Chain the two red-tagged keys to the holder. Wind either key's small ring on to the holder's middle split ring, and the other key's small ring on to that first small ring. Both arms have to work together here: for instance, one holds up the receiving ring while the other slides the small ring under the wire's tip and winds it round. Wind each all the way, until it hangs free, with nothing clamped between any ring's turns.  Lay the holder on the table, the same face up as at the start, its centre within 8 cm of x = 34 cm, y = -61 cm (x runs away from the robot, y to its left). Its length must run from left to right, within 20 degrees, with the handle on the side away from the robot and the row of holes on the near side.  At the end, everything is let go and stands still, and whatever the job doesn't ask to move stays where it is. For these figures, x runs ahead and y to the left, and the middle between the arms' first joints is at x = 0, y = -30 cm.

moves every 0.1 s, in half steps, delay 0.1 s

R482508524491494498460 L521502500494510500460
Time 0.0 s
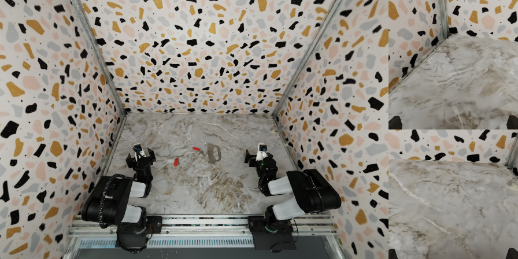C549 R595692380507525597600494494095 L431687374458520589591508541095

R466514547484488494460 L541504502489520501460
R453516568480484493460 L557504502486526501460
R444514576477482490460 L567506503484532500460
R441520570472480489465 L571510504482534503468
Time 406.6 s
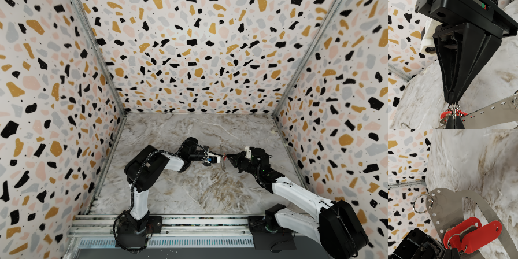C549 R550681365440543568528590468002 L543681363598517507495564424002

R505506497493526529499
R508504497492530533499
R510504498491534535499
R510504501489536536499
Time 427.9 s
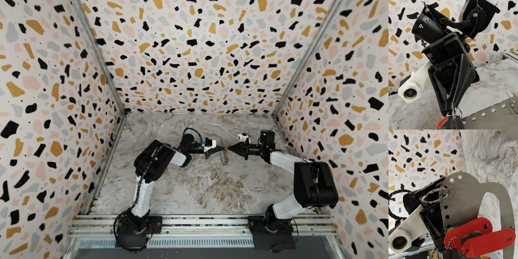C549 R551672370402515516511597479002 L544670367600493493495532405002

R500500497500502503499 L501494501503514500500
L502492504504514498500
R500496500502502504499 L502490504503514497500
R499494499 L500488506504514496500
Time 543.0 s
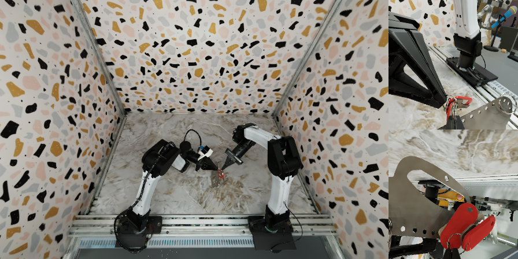C549 R542684347433550446569516429002 L535685347586499449449486415002

R501496496 L497506503
R503496497 L497506503
R503496497 L497506503
R503496497 L497506503
R501496496 L499506501
R501496496 L500506500
R501496496 L500504500
R503496497 L500504500
R503496497 L500504500
R503496497 L500504500
R501496496 L500504500
R501496496 L500504500
R501496496 L500504500
R501496496
R501496496
R501496496
R501496496
R501496496
R501496496
R501496496
R500496494 L500502503
R498496493 L502502504
R497496492 L503502505
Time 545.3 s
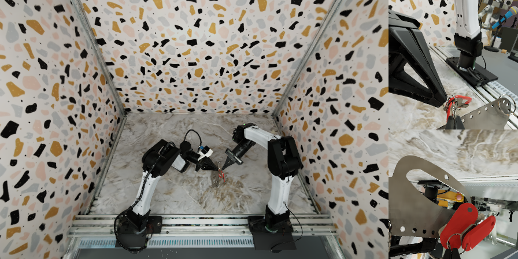C549 R542684347433550446569517430002 L535685347586499449449485415002

R498496490 L505502507
R496496489 L505500507
R493494486 L505500510
R493494486 L506498508
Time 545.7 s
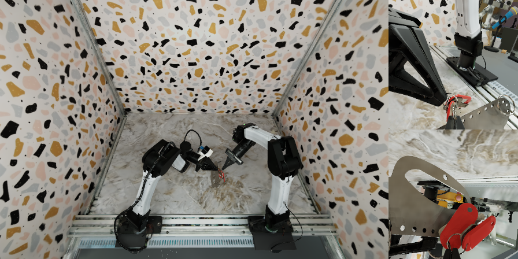C549 R543684347433551446570517430002 L535685347586499449450484415002

R493496486 L506498508
R493496486494502500499 L505498507
R492496488494502500499 L503498508
R492494488493502502499 L503498508
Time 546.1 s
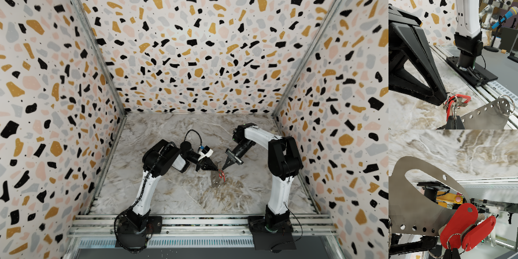C549 R543684347434552446570517430002 L536686347586499449449484415002

R491494486493502502499 L503496508
R492494488493502502499 L503496508
R492494488493502502499 L503496508
R492492491493500502499 L502494510
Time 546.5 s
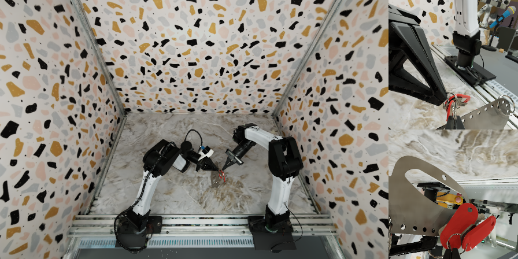C549 R543685347434552447569517430002 L536686346585499447448483416002

R491492492495500503499 L504494511503494497500
R493492493495500503499 L502494513503494497500
R493492493495500503499 L502494513503494497500
R491492492495500503499 L504494514503494497500
R491492489495500503499 L505494515503494497500
R489492488495500503499 L505494518503494497500
R488492487495500503499 L507494519503494497500
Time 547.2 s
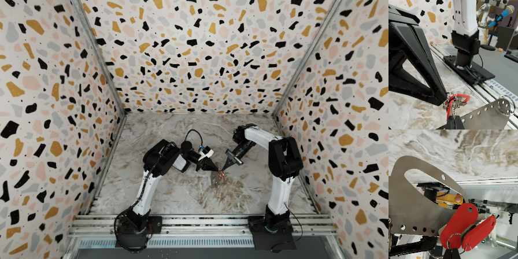C549 R543685346434552447569517430002 L536686346584499446446483417002

R489492485495500503499 L508492521503492497500
R488490484495500503499 L509492524501490496500
R489490485495500503499 L509490524500490497500
R488490487495500503499 L507490525500488497500
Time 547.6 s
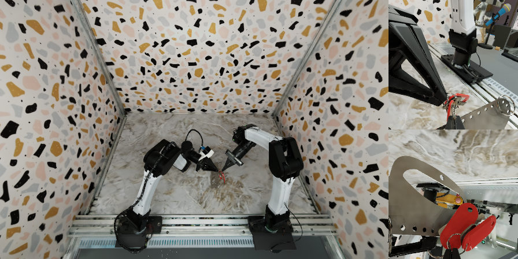C549 R543685346434553447569517430002 L536686346583500444445484418002

R488490487495500503499 L509490526500486497500
R489488488493500505499 L509490526500486497500
R488490489493500505499 L507490525500486497500
R489488488493500505499 L507490525500486497500
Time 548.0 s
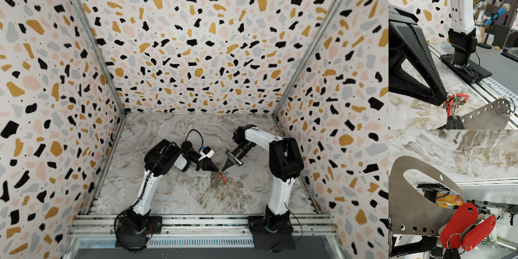C549 R543685346434553447569516430002 L536687346583500444444483419002

R488488487492500503499 L509490526500486497500
R488488487492500503499 L507488525501486496500
R488488487493500505499 L507488525501486496500
R488488487493500505499 L507488525501486496500
R488488487493500505499 L509488526501486496500
R486490485493500505499 L509488529501486496500
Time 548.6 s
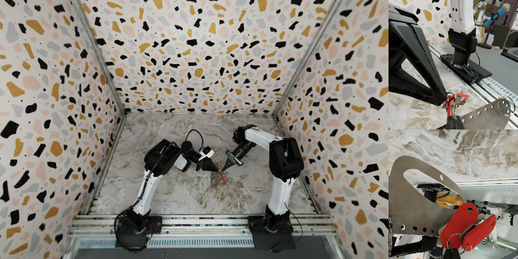C549 R543685346434553447569517430002 L536687346582500443444483419002

R486490482493500505499 L510488531501486496500
R485490481493498505499 L511488533501486496500
R483490480493498505499 L512488535501486496499
R483488480493498505499 L512486538501486496500
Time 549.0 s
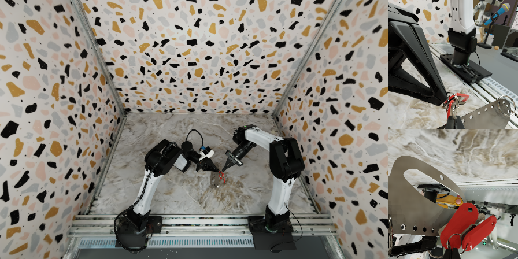C549 R543685346434554448569517429002 L536687346582500443444483419002

R482488478492498503499 L511486536501486496500
R482486478490500505499 L511484536501486496499
R482486478489500506499 L509484535501486496500
R482486478489498506499 L509484535501486496500
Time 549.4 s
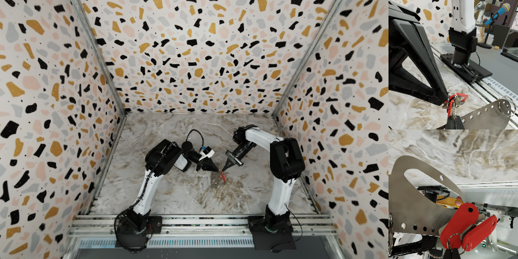C549 R543686346434555449569517430002 L536687346582500443444483419002

R482486478489498506499 L509484535501486496500
R482486478489498506499 L509484535502486494500
R480486477489498506499 L509484535502486494499
R480486477489498506499 L509482535502486494500
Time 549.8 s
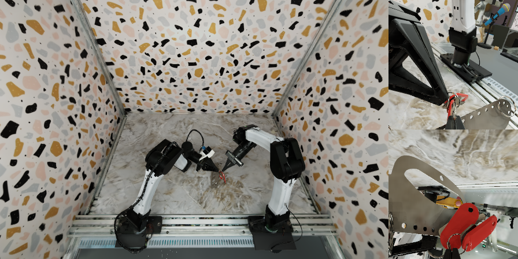C549 R543686346434555449569517430002 L536687346582500443444483419002

R480484477489500506499 L508482534502486494500
R480484477488500508499 L508482534501486496500
R480484477488498508499 L508482534501486496500
R480486477488498508499 L508482534501486496500
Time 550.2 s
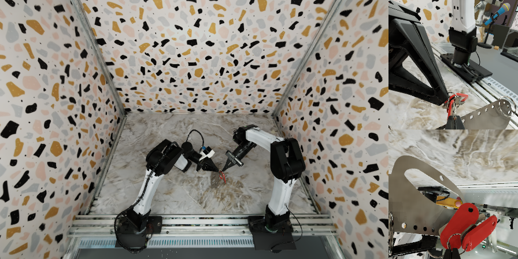C549 R543686346434555449569517430002 L536687346582500443444483419002

R480484477488498508499 L508482534501486496500
R482484476492510501499 L508482534501486496500
R482484476494520495499 L508482534501486496500
R482482476495530490499 L508482534501484496500
R482482478496534489499 L507482538501484496500
R479484481493538486499 L504482541501484496500
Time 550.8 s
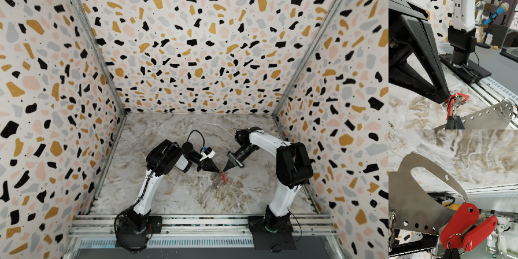C549 R544685344433561458562516424002 L537687345582500442443483420002

R479484481493540486499 L502482540501482496500
R478484483489540488499 L501482541501482496500
R478484480487542491499 L501484541500482497500
R476486482481540497499 L500482543500482497500
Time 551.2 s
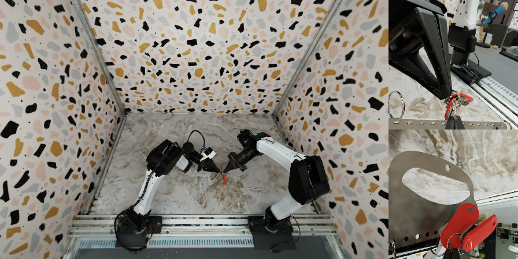C549 R544685344434570475547513413002 L537687345581500442443484420002

R476486482480540504499 L500482543500482497500
R476486484481526510499 L498480544500482497500
R475484486484514512499 L498478544501482496500
R475484486485504514499 L497476543501482496500
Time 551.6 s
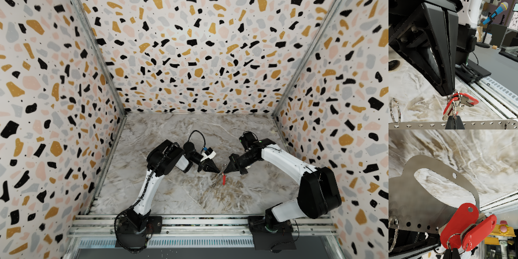C549 R545685343434574486530508405002 L538688345581500441442483420002

R474484485490498515499 L497476543502480494500
R475484486494496516499 L497476543502480494500
R475484486494494516499 L497476543504482496500
R475486486494494516499 L497478543504482496500
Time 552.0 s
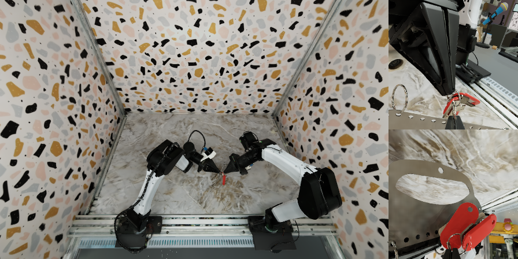C549 R545685343434574486526506404002 L538688345581500441442482420002

R474486487494494516499 L497478543502482494500
R475486486494494516499 L497478543501482496500
R474484485494492516499 L497476543502480494500
R474486485495492517499 L497478543504480496500
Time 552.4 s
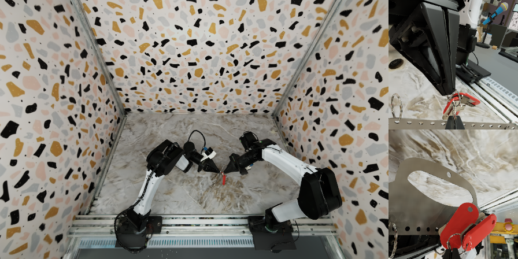C549 R545685343434574487526506404002 L538688345581500441442482420002

R474486485494492516499 L497478543504482496500
R474486487494492516499 L497478543502482494500
R472484486494492516499 L497478543502482494500
R474484485494492516499 L497476543502480494500
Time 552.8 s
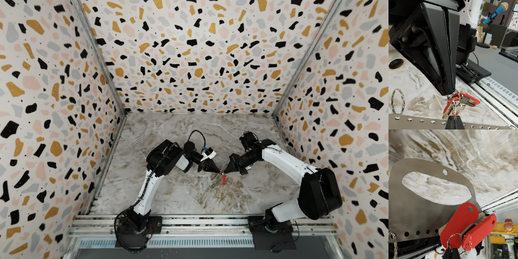C549 R545685343434574487526506404002 L538688345581500441442482420002

R474484485494492516499 L497476543505480494500
R474484485494492516499 L497476543505482494500
R474486487494492516499 L497478543504482496500
R472486486494492516499 L497478543502482494500
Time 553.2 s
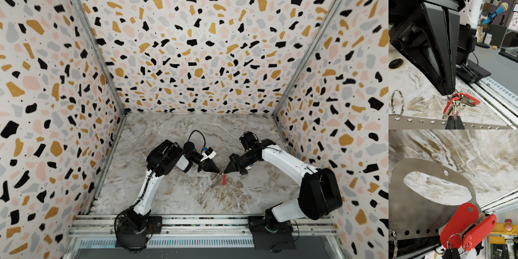C549 R545685343434574487526506404002 L538688345581500441442482420002

R472484486493492517499 L497478543502482494500
R474484485493492517499 L497476543502480494500
R474484485493492517499 L497476543505480494500
R472486486493492517499 L497478543505482494500
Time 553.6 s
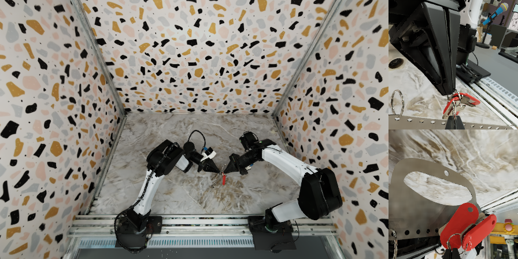C549 R545685343434574487526506404002 L538688345581500441442482420002

R474486487494492516499 L497478543505482494500
R472486486493492517499 L497478543502482494500
R474484485493492517499 L497476543501482496500
R472484486493492517499 L497476543502482494500
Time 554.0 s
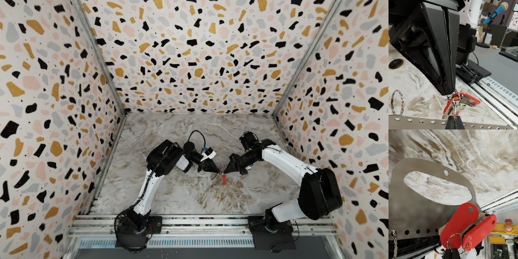C549 R545685343434574487526506404002 L538688345581500441442482420002

R474486485493492517499 L497476543504482496500
R472486486493492517499 L497476543505482494500
R474486487494492516499 L497478543505480494500
R475486486494492516499 L497478543504480496500
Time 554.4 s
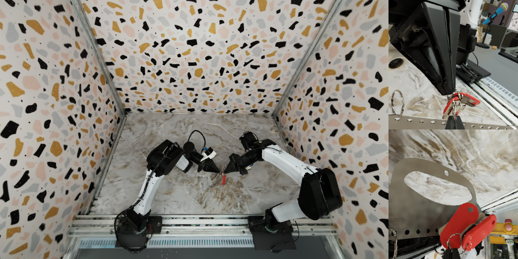C549 R545685343434574487526506404002 L538688345581500441442482420002

R472486486493492517499 L497478543502482494500
R474486485493492517499 L497476543502482494500
R474484485493492517499 L497476543502480494500
R474484485493492517499 L497476543505482494500
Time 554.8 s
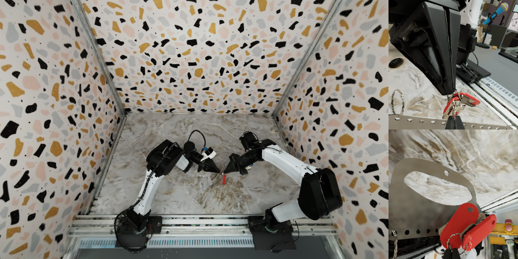C549 R545685343434574487526506404002 L538688345581500441442481420002

R472486486493492517499 L497476543505482494500
R472486486493492517499 L497478543505482494500
R475486489493492517499 L495478539505480494500
R477484493493492517499 L492478536504482496500
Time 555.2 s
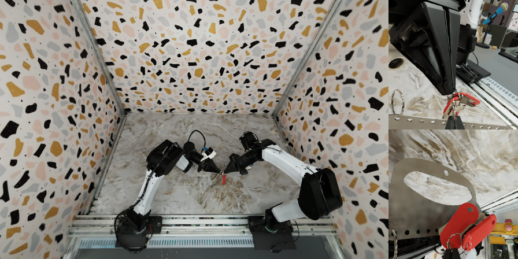C549 R545685343434574487526506404002 L538688345581500441442482420002

R479484497493492517499 L491478532502482494500
R479484500493492517499 L489478528502482494500
R480484504493492517499 L489478525502482494500
R482486508494494516499 L489478522501482496500
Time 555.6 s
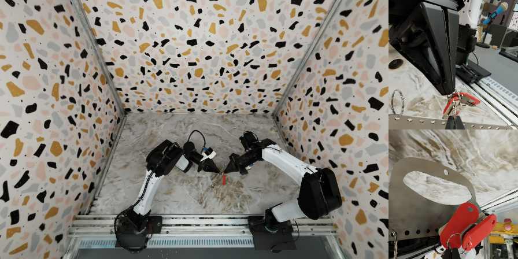C549 R545684343434574486527506404002 L538688344581500442442483420002

R485488514495494514499 L487480521501482496500
R488488519498496514499 L487482518501482496500
R490486523498496514499 L485480516501482496500
R493486526501498514499 L485480514504484496500
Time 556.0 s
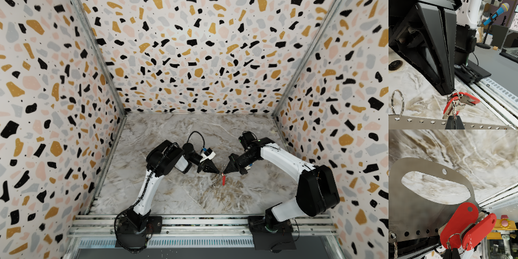C549 R544684342433572482528503404002 L537688344582499443444482419002

R493488526502498513499 L485480514504486496500
R493490526504500511499 L487482515504488496500
R493492526505500510499 L487484515504490496500
R493492526505500510499 L487486515503490497500
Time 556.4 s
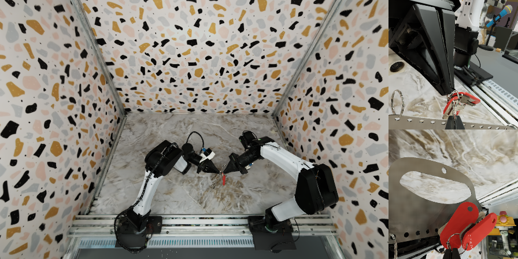C549 R544684342432571481529502404002 L537687344584499445446482418002

R493494526505500510499 L487486515503490497500
R495494527506500508499 L487488515503490497500
R492494525506500508499 L487488515503490497500
R493494523507500507499 L487488515503492497500
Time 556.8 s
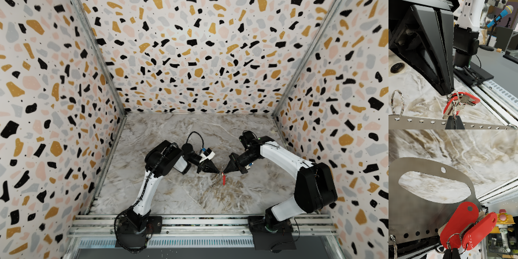C549 R544684343431569479529501404002 L537687344584499446447482417002

R494494519509500505499 L488486511504494498500
R494494516509500505499 L489486509504496498500
R494494513507500504499 L489488506
R496496510506500502499 L493490505
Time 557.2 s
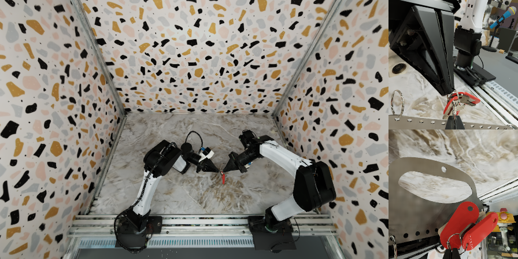C549 R543683344429568480530503405002 L536686345586499448449483416002

R499500507 L496496502
R502504504
R503504503
R503504503
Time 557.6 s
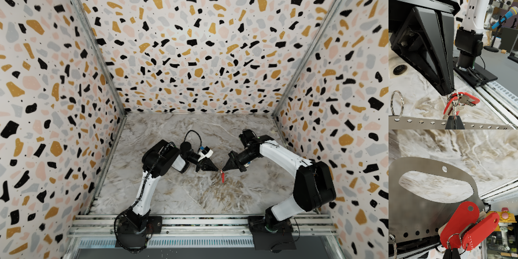C549 R543682345429567481530505405002 L536685346586499449450484415002

R503504503 L498498496
R501504501 L500498497
R501504501
R501504501 L500498497
R501504501
R501504501
R501504501
R501504501
R501504501
R501504501
R501504501
R501502501
L501500499
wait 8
R499502501 L503500497
hold
R499500501 L503500497
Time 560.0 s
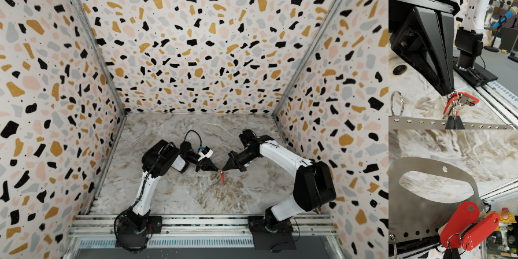C549 R543682345429567481530505405002 L535685346586499449450484415002

R497500503 L504500496
R497500503 L505500497
R496500504 L507500495
R498500506 L505500497
R498498506 L504500498
R498498506
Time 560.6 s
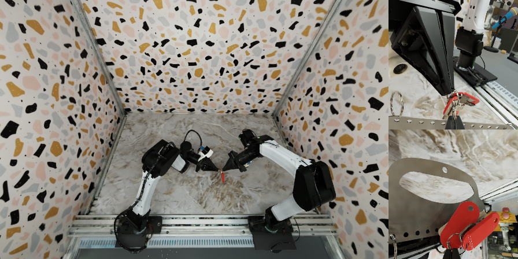C549 R543683345429568481529503404002 L536686346586499449450482415002

R498498506 L503498497
R497498503
hold
hold
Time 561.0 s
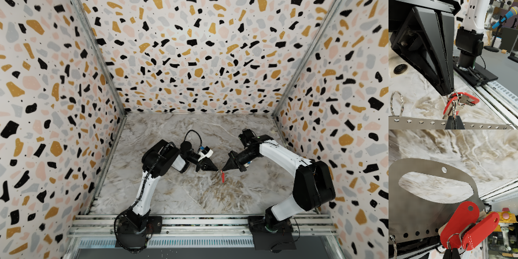C549 R543683345429568481529503404002 L536686346586499449450483415002

hold
hold
hold
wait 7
R497498503
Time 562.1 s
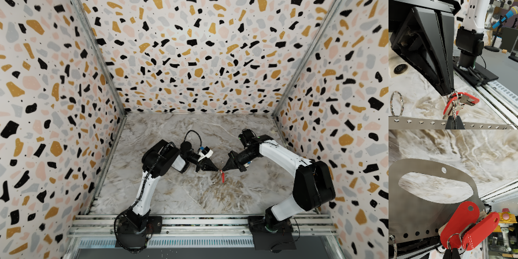C549 R543683345430568481529503404002 L536686346586499449450484415002

R497498503
R497498503
R497498503
R497498503
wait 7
R500498500 L500498500
L499498501
R503498500 L496498502
R504498498 L495498503
R504498498 L495498503
R504498498 L496498502
R504500498 L496498502
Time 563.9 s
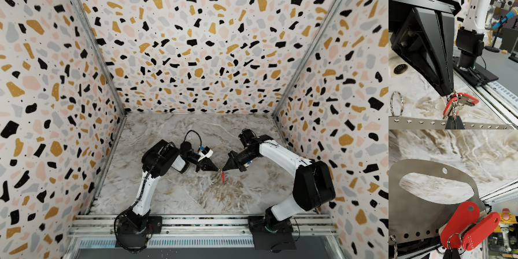C549 R543683345430568481529503404002 L536686346586499450450483415002

R504500498 L496500502
R504500498 L496500502
R504500498 L497500503
R504500498 L497500503
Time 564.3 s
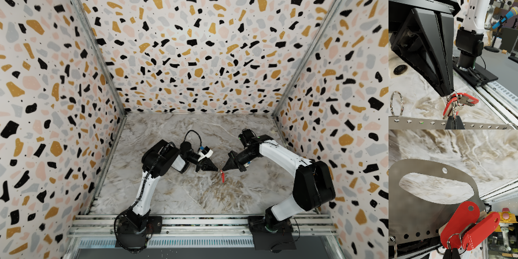C549 R543683345429568481529503404002 L535685346586499450450484415002

R504500498 L497502503
R503502497 L497502503
R504502496
R504502496
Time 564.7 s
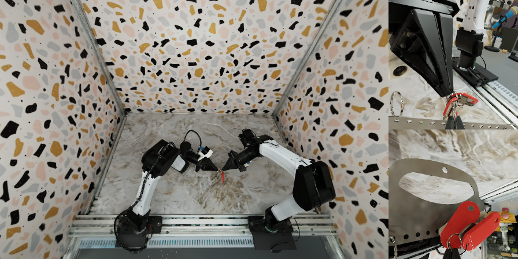C549 R543682345429568481530504405002 L535685346586499450450485415002

R504502496
R504502496
R504502496
R504502496
R504502496
R504502496
R504502496
R503502497
R503502497
R503502497
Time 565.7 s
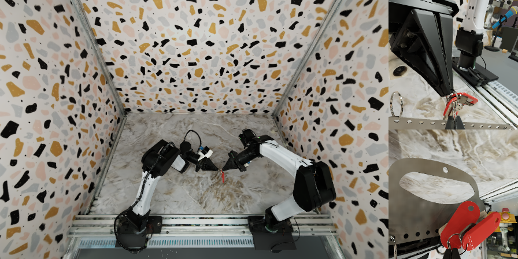C549 R543682345429568481530505405002 L535685346586499449450485415002

R503502497
R503502497
R503502497
R503502497
R503502497
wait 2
R500502500 L500502497
R501502501
L500502497
R500502503 L500502497
R502502504 L498502496
R500502503 L498502496
hold
L498502496
hold
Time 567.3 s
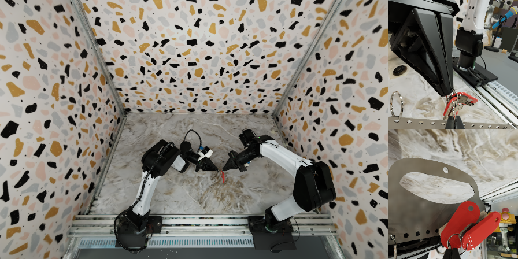C549 R543682345429568481530505405002 L535685346586499449450484415002

hold
hold
hold
hold
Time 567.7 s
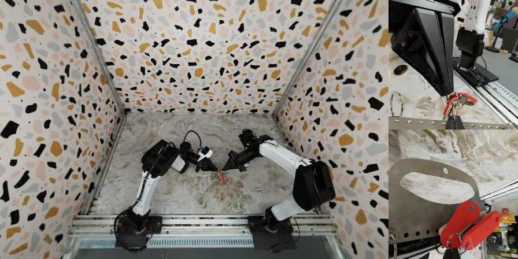C549 R543683345429568481530504405002 L535686346587499450451483415002

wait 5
R500500503
R500500506
R500500506 L500500497
R500500506 L500500497
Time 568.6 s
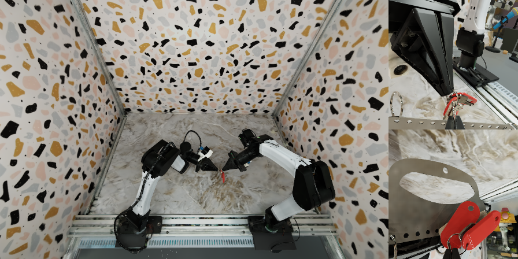C549 R543682345429568480530504405002 L535685346587499450451484414002

R500500506 L500500494
R499500507 L500498494
R499500507 L500500494
R499500507 L500500494
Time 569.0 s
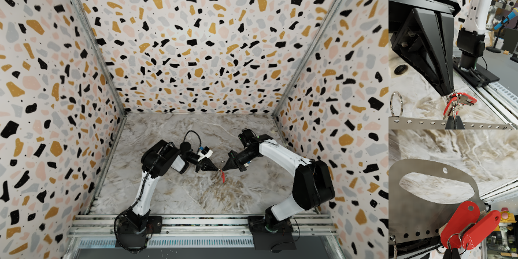C549 R543682345429568480530503405002 L535685346587499451452484414002

R500502506 L500500494
R500502506 L500500494
R500500506 L500500494
R502500504 L500500494
R502500504 L500498494
R502500504 L500498494
R500500503 L500500494
L500500494
R500502503 L500500494
L500500494
L498500496
hold
R499502501 L501500499
R499500499 L500500500
R500500497 L501500501
R498500496 L502500504
R498500493 L502500507
R498500490 L503500508
R496500489 L504500511
R496500486 L504502514
R495500485 L505502515
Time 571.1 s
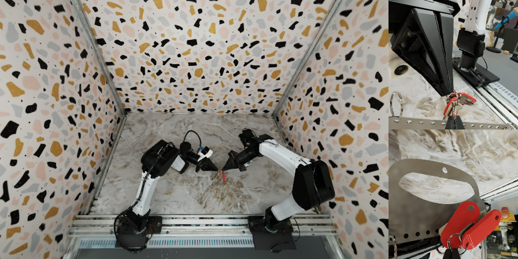C549 R543682345429567480530504405002 L535685346587499451451484414002

R496502483 L505504518
R496504483 L505506518
R495506485 L504506517
R495506485 L504508517
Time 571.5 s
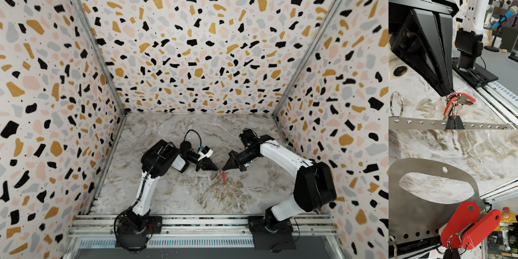C549 R543681345428567482529505404002 L535684346586499449450486415002

R495506485 L504508517
R495506485 L504508517
R495504485 L505506515497494500500
R496500486 L504502514499494499499
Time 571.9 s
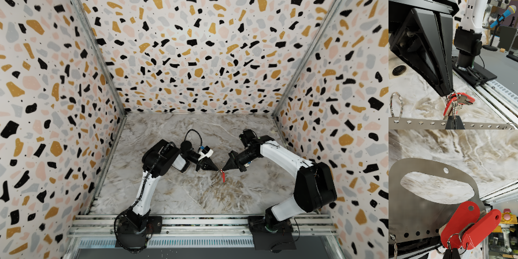C549 R543682345429568483528505404002 L536685346585499447448485416002

R496498486 L505498512499492499500
R498496487 L504498511499492499499
R498496487 L505498510499494499500
R498498487 L505498510499494499499
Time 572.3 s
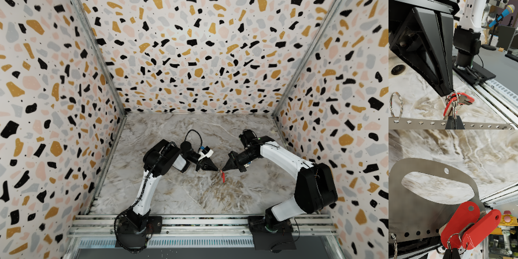C549 R543683345429569484528506404002 L536686346585499447447485416002

R499498489 L505500510499494499499
R498498490 L505500510497494500500
R498498490 L505498510499494499499
R498498490 L505498510497494500499
